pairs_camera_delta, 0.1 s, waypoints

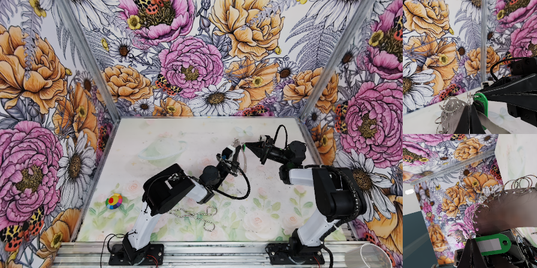R 198 47 836, -93 -32 21, -17 83 53, 1. L 157 62 837, 61 -74 26, 77 49 -41, 2. Camera 886, 0 -65 -76

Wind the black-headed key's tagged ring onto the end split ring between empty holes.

R: position x=+0 y=+3 z=+5 rotation rx=-0.5 ry=+0.0 rz=-0.4 grip=-1 | L: position x=-3 y=-5 z=-10 rotation rx=+1.3 ry=+1.8 rz=-1.2 grip=-2
